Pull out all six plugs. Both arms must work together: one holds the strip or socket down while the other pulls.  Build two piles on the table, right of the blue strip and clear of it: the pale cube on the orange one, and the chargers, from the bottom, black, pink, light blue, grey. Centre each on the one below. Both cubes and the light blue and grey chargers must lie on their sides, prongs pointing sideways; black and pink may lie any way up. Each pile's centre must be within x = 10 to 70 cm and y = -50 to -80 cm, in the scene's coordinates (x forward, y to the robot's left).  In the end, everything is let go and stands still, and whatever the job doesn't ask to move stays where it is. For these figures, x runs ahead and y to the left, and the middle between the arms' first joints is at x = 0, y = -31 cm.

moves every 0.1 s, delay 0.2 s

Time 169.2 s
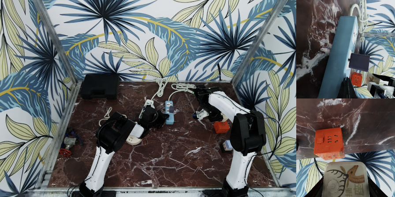C551 R606701375565575513495487599058 L535716387574537556530407522000

R511502483491498494490 L497508497497500502500
R510498483491499494490 L497508497497500502500
R510496483491499494490 L498508497497500502500
R510496482491499494490 L497508497497500502500
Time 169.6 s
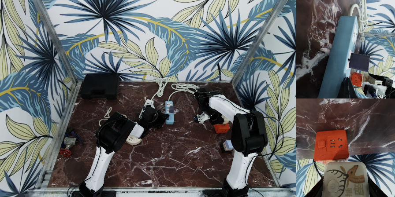C551 R608704374566574514493488599058 L535716387574537556530407522000

R510496482491499494490 L498508497497500502500
R510496482491499494490 L497508497497500502500
R509496483492499494490 L497508497497500502500
R507496487493499496490 L497508497497500502500
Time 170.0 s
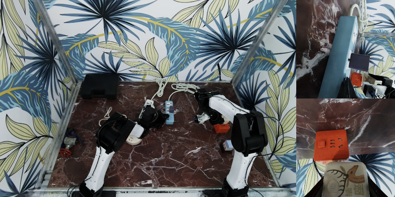C551 R608704373567573513493489599058 L535716387574537556530407522000

R504496490495500497490 L497508497497500502500
R502498494497500499490 L497508497497500502500
R501499497 L497508497497500502500
L497508497497500502500
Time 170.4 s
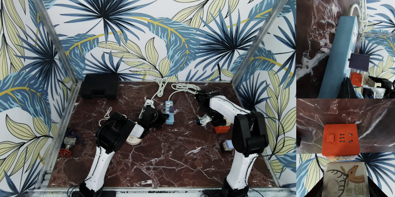C551 R610703370569571509492495600058 L535716387574537556530407522000

L497508497497500502500
L497508497497500502500
L497508497497500502500
L497508497497500502500
L497508497497500502500
L497508497497500502500
L497508497497500502500
L497508497497500502500
L497508497497500502500
R499502500 L497508497497500502500
R499503500499500500490 L498508497497500502500
R499504500 L497508497497500502500
R500506500498500500490 L497508497497500502500
R500508499497500499490 L497508497497500502500
R500510499496500499490 L497508497497500502500
R500511499496500499490 L497508497497500502500
R500511498495500499490 L497508497497500502500
R500511498495500499523 L498508497497500502500
R500511499495500499523 L497508497497500502500
